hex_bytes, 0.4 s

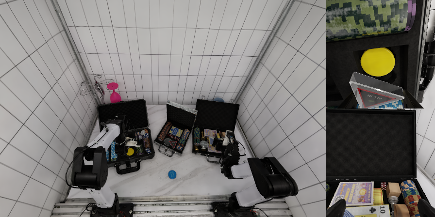R 403 767 472, 22 21 95, 98 -4 -21, 93. L -218 792 394, 0 100 -1, 11 -1 -99, 58. Camera 877, 2 73 68, 100 -2 0

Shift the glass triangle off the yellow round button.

8008008008008008000007E753E7E38048017FE783
